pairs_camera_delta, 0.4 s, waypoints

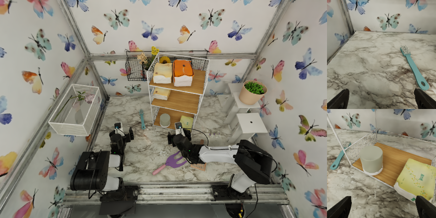R 83 145 866, -20 -43 88, 97 -21 12, 89. L -266 136 908, -11 -55 83, 99 -11 6, 89. Camera 896, -1 -63 -77

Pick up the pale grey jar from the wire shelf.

R: position x=-66 y=-22 z=+72 rotation rx=+7.6 ry=+3.0 rz=+7.0
